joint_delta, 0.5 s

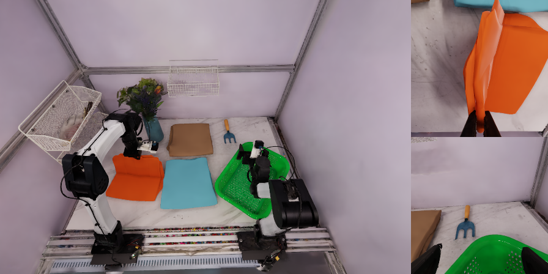R joints 0 85 18 62 1 6, 388 -303 159, 100 -2 -9, -2 -100 -9, 92. L joints -7 109 101 -82 0 80, 350 260 148, -2 1 -100, -100 -5 2, 9. Camera -137 -67 864, 65 -1 -76, -2 -100 0

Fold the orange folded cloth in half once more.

L496271251558495520491
